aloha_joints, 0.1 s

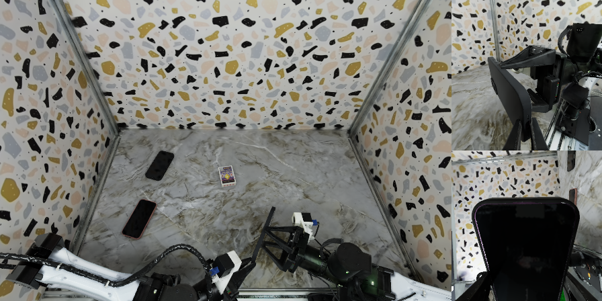R joints 70 26 17 8 6 96, 109 -55 259, 45 89 -1, -8 3 -100, 74. L joints -103 50 26 19 -46 -8, 45 -1 266, 54 -84 -5, -84 -54 7, 8. Camera -138 62 889, 65 -1 -76, 0 -100 1
[-1.805, 0.867, 0.452, 0.331, -0.811, -0.138, 0.09, 1.222, 0.454, 0.305, 0.132, 0.109, 1.672, 0.80]

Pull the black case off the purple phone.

[-1.806, 0.868, 0.457, 0.317, -0.815, -0.142, 0.00, 1.224, 0.456, 0.309, 0.129, 0.104, 1.672, 0.63]
